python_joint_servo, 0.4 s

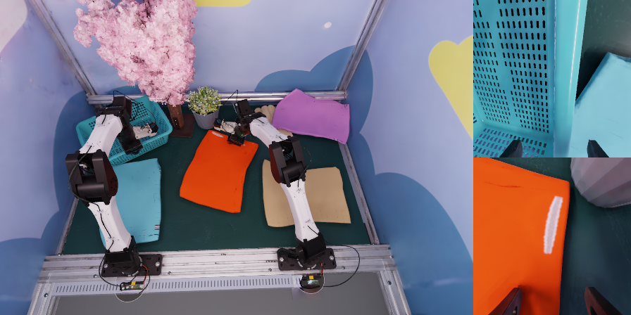R joints 21 140 118 -37 -14 -52, 534 -53 36, 35 40 -85, 93 -29 24, 60. L joints 3 116 101 -63 -7 63, 435 349 113, 20 13 -97, -84 -49 -23, 60. Camera -189 -40 984, 54 -3 -84, -4 -100 1
right.servo_j([0.373, 2.438, 2.067, -0.654, -0.249, -0.908])
right.gripper.move(0.060)
left.servo_j([0.059, 2.021, 1.767, -1.103, -0.118, 1.104])
left.gripper.move(0.060)

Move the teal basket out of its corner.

right.servo_j([0.370, 2.445, 2.018, -0.595, -0.247, -0.899])
right.gripper.move(0.039)
left.servo_j([0.058, 2.026, 1.671, -0.982, -0.116, 1.113])
left.gripper.move(0.039)
